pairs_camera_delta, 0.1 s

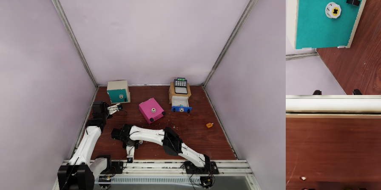R -71 367 802, 8 66 75, -100 4 7, 43. L -248 86 818, -3 -28 96, 30 91 28, 35. Camera 873, -2 -64 -77

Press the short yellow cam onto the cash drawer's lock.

R: position x=+0 y=-5 z=-7 rotation rx=+0.1 ry=-1.2 rz=+0.5 grip=+1 | L: rotation rx=+0.0 ry=+0.0 rz=-0.1 grip=+1
